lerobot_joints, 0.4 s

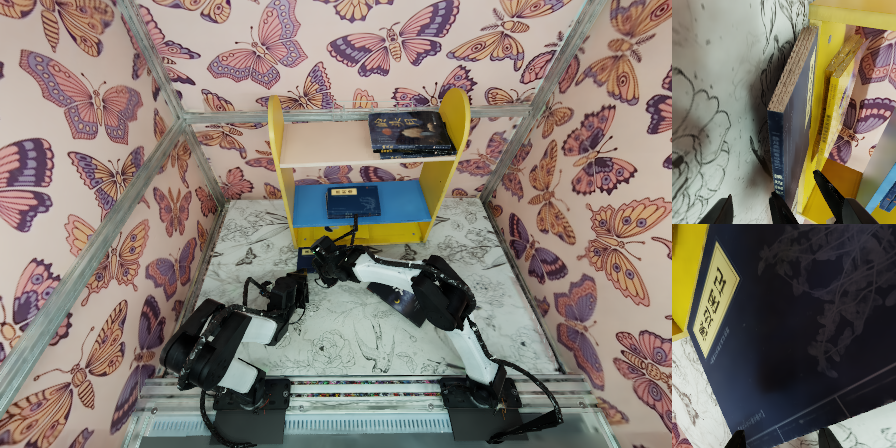R joints 52 129 96 -21 7 100, 363 132 55, 46 39 -80, -62 -51 -60, 35. L joints -24 86 13 45 -7 -101, 323 182 63, 86 -24 -46, 47 0 88, 57. Camera -126 66 883, 64 1 -77, -1 -100 -2
{"right_j1.pos": 52.2, "right_j2.pos": 128.9, "right_j3.pos": 96.2, "right_j4.pos": -20.8, "right_j5.pos": 7.4, "right_j6.pos": 100.0, "right_grip.pos": 38, "left_j1.pos": -24.3, "left_j2.pos": 85.6, "left_j3.pos": 13.3, "left_j4.pos": 44.8, "left_j5.pos": -7.2, "left_j6.pos": -100.7, "left_grip.pos": 61}

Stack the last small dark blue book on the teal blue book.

{"right_j1.pos": 51.3, "right_j2.pos": 127.2, "right_j3.pos": 96.5, "right_j4.pos": -18.5, "right_j5.pos": 9.1, "right_j6.pos": 99.7, "right_grip.pos": 38, "left_j1.pos": -22.9, "left_j2.pos": 90.8, "left_j3.pos": 14.2, "left_j4.pos": 49.0, "left_j5.pos": -6.1, "left_j6.pos": -100.1, "left_grip.pos": 62}
